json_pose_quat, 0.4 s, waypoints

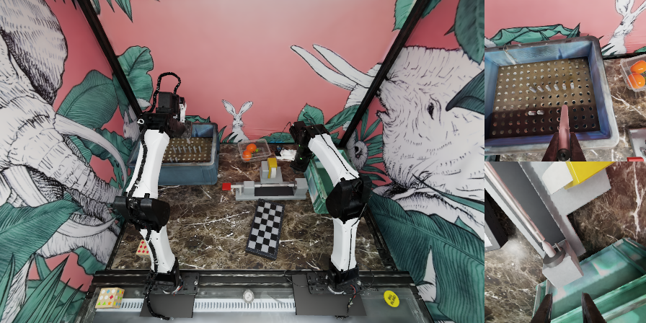R 414 -206 179, 10 -4 -99, 87 -49 11, 28. L 487 281 343, 69 2 -73, -6 -100 -8, 11. Camera -120 43 879, 64 0 -77, 0 -100 0
{"right": {"position": [0.414, -0.206, 0.179], "rotation": [0.045, 0.862, 0.504, 0.034], "gripper": 0.028}, "left": {"position": [0.487, 0.281, 0.343], "rotation": [0.027, -0.928, 0.041, -0.369], "gripper": 0.011}}

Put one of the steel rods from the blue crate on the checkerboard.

{"right": {"position": [0.401, -0.114, 0.134], "rotation": [-0.045, 0.700, 0.712, 0.039], "gripper": 0.033}, "left": {"position": [0.384, 0.180, 0.343], "rotation": [0.044, -0.916, 0.079, -0.391], "gripper": 0.010}}
